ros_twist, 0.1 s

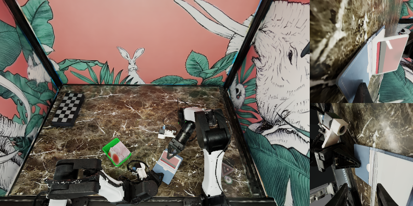R 212 -158 61, -62 52 -59, 50 -33 -80, 44. L 133 -113 16, 60 -61 -52, 38 -36 85, 0. Camera -128 -75 881, 63 -1 -77, 0 -100 1

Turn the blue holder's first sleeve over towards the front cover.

right_twist: {linear: {x: -0.055, y: 0.025, z: 0.037}, angular: {x: -0.23, y: -0.45, z: -0.01}}
right_gripper: {position: 0.044}
left_twist: {linear: {x: 0.009, y: 0.065, z: 0.083}, angular: {x: 0.18, y: 0.21, z: -0.04}}
left_gripper: {position: 0.013}
